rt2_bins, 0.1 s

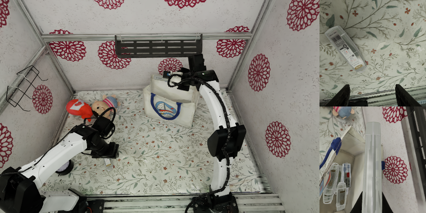R 512 -142 315, 62 50 -61, 76 -18 63, 19. L 207 183 116, 7 -11 -99, -8 -99 11, 67. Camera -128 -56 892, 63 -1 -77, -2 -100 -1

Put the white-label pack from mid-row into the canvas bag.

0 135 127 110 124 139 121 238 123 133 119 135 116 150 67
